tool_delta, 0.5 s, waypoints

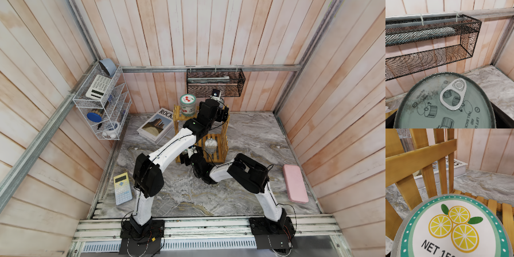R -36 825 508, -41 26 87, 91 0 42, 88. L 116 557 599, 36 26 89, 93 0 -38, 88. Camera 890, -1 78 63, 100 1 0

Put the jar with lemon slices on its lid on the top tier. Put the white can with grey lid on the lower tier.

R502498509500498499501 L497499507500498501501
